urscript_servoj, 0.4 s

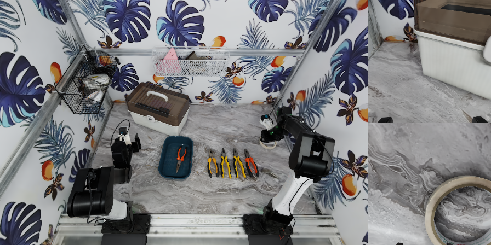R joints -15 111 82 -46 -8 -28, 408 -395 64, 26 7 -96, 23 -97 -1, 34. L joints 6 83 18 53 0 0, 379 338 134, 97 9 -23, 10 -100 0, 63. Camera -134 61 882, 63 0 -78, 0 -100 1
servoj([-0.2695, 1.9453, 1.4307, -0.8093, -0.1416, -0.4842]) # right
rq_move(164) # right
servoj([0.0986, 1.4494, 0.3060, 0.9201, -0.0053, -0.0055]) # left
rq_move(83) # left

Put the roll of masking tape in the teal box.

servoj([-0.2720, 1.9677, 1.4079, -0.7644, -0.1436, -0.4874]) # right
rq_move(163) # right
rq_move(81) # left
